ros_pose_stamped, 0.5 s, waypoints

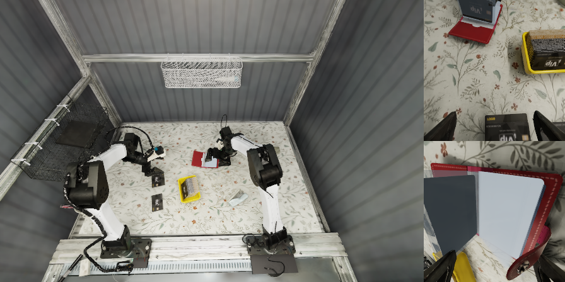R 407 -74 38, 1 53 -85, -1 -85 -53, 86. L 360 199 97, 11 -68 -72, -98 -18 2, 88. Camera -124 -59 886, 63 -1 -78, -2 -100 -1
right_pose: {position: {x: 0.4067, y: -0.0739, z: 0.0378}, orientation: {x: -0.961, y: 0.004, z: -0.004, w: 0.278}}
right_gripper: {position: 0.0856}
left_pose: {position: {x: 0.3597, y: 0.1986, z: 0.0966}, orientation: {x: 0.716, y: -0.591, z: 0.281, w: 0.244}}
left_gripper: {position: 0.0878}

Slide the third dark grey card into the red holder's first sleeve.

right_pose: {position: {x: 0.4024, y: -0.0716, z: 0.0319}, orientation: {x: -0.973, y: 0.015, z: 0.007, w: 0.229}}
right_gripper: {position: 0.0951}
left_pose: {position: {x: 0.3245, y: 0.2551, z: 0.0836}, orientation: {x: 0.728, y: -0.591, z: 0.262, w: 0.225}}
left_gripper: {position: 0.0954}
